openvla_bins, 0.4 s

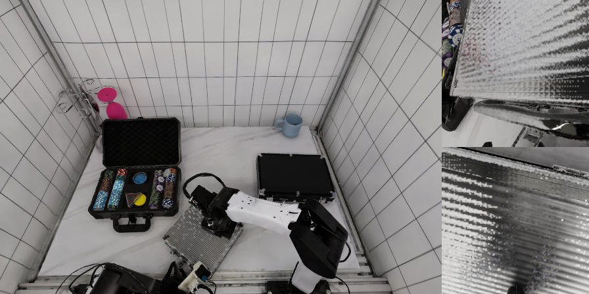R -11 290 808, -8 59 80, 91 37 -19, 0. L -144 395 765, -17 -40 90, 56 71 43, 29. Camera 881, -1 -65 -76

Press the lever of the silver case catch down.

128 128 128 128 128 128 0 128 128 128 128 128 128 77
